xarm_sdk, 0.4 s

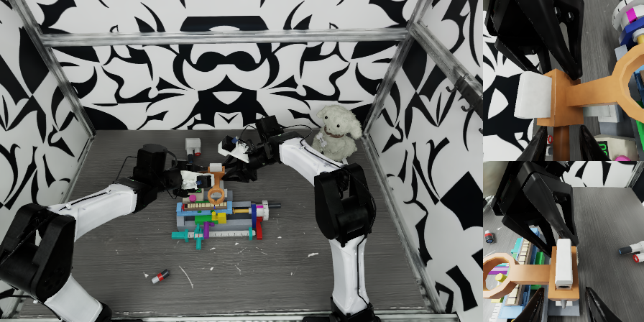R 407 -5 166, -2 86 -52, 100 2 -1, 41. L 398 63 164, 51 -71 -49, -70 -1 -72, 30. Camera -130 -47 861, 64 -1 -77, -1 -100 0
right.set_servo_cartesian([407.3, -5.0, 166.1, -179.1, -58.9, 90.6])
right.set_gripper_position(386)
left.set_servo_cartesian([397.8, 62.7, 164.4, -124.2, -29.7, -125.6])
left.set_gripper_position(281)

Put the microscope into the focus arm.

right.set_servo_cartesian([404.6, -23.2, 178.9, -180.2, -58.8, 91.5])
left.set_servo_cartesian([388.8, 83.0, 175.7, -124.3, -29.9, -124.9])
left.set_gripper_position(287)
